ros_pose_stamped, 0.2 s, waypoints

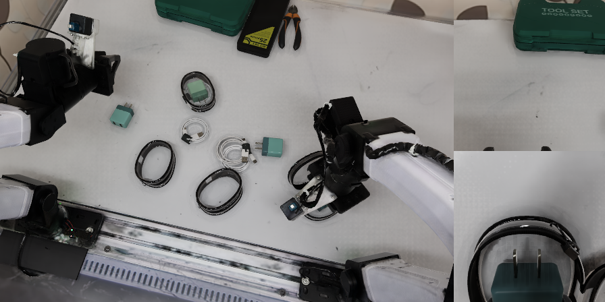R 169 -227 30, 1 0 -100, 73 68 0, 37. L 339 274 120, 90 -8 -42, -8 -100 1, 27. Camera -85 -81 698, 42 10 -90, 22 -98 0
right_pose: {position: {x: 0.1686, y: -0.2275, z: 0.0304}, orientation: {x: 0.400, y: 0.916, z: -0.001, w: 0.003}}
right_gripper: {position: 0.0372}
left_pose: {position: {x: 0.3393, y: 0.2743, z: 0.1202}, orientation: {x: 0.843, y: -0.032, z: 0.537, w: 0.026}}
left_gripper: {position: 0.0274}

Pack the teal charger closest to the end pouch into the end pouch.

right_pose: {position: {x: 0.1683, y: -0.2264, z: 0.0292}, orientation: {x: 0.399, y: 0.917, z: -0.005, w: 0.000}}
right_gripper: {position: 0.0269}
left_pose: {position: {x: 0.3391, y: 0.2736, z: 0.1202}, orientation: {x: 0.845, y: -0.031, z: 0.533, w: 0.023}}
left_gripper: {position: 0.0280}
